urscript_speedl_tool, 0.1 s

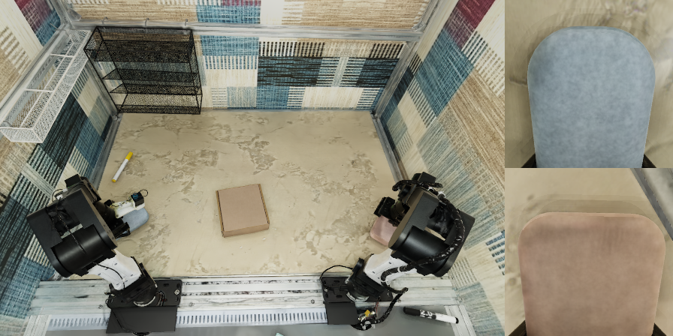R 485 859 389, 14 97 19, 81 -1 -58, 70. L -400 860 357, 13 98 12, 62 2 -79, 62. Camera 882, 2 82 57, 100 -3 0

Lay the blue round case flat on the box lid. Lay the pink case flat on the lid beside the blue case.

speedl(in_tool([-0.047, -0.009, -0.130, 0.07, -0.29, -0.28]), a=5) # right
rq_move(91) # right
speedl(in_tool([0.000, 0.000, 0.000, 0.00, 0.00, 0.00]), a=5) # left
rq_move(109) # left
